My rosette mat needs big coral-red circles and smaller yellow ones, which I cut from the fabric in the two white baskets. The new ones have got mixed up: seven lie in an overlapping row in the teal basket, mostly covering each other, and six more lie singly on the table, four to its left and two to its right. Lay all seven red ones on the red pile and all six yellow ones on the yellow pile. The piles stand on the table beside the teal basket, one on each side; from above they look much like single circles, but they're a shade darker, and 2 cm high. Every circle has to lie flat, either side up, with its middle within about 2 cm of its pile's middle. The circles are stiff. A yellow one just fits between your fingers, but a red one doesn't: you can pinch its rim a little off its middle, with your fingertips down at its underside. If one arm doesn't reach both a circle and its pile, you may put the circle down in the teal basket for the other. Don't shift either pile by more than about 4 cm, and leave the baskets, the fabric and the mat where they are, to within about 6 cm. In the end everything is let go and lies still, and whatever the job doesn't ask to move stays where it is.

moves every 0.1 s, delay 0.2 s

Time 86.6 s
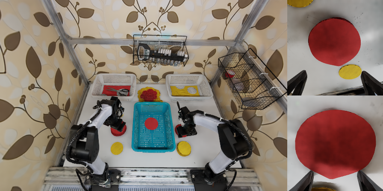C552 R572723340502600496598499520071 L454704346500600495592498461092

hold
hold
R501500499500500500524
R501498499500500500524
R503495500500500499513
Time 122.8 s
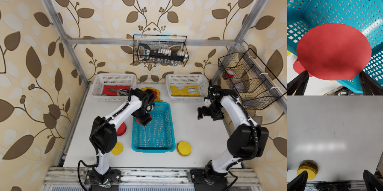C552 R602688354501600500600499495093 L494688350499600498572499430086

L456488494503502498500
L456492496504502498500
L458495497504502498500
L459499498504502498500
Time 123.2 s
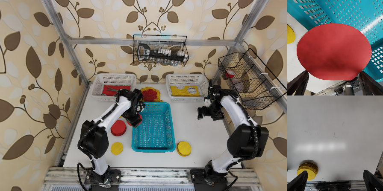C552 R602688354501600500600499495093 L479687347498600495573498432086

L461502499504503498500
L462505500505503499500
L466511501505504499500
L469516502505504499500
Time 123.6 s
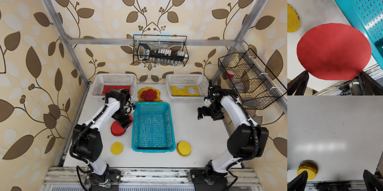C552 R602688354501600500600499495093 L465690346498600493574497433086

L476514504505504499500
L483515506506503499500
L490515508507503499500
L494511507506503500500
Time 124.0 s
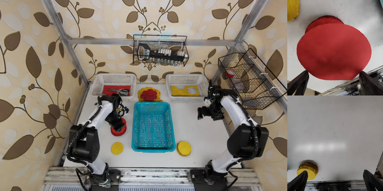C552 R602688354501600500600499495093 L455697344498600490574495433086

L496510508505502500500
L498508509505501500500
L498509506504501500500
L498509504
